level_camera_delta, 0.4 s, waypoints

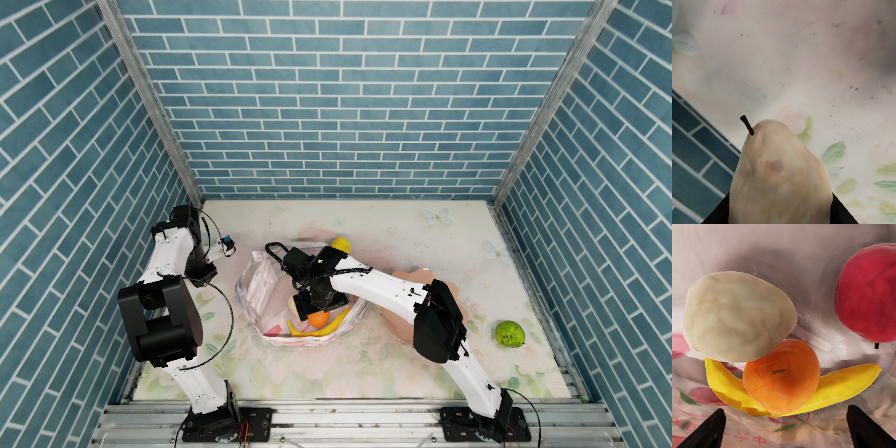R -40 804 381, -7 99 8, 92 4 38, 85. L -382 779 467, -19 98 10, 72 21 -66, 54. Camera 886, 0 76 65, 100 0 0

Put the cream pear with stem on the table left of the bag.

R493551505500500501499 L499563498499490501493
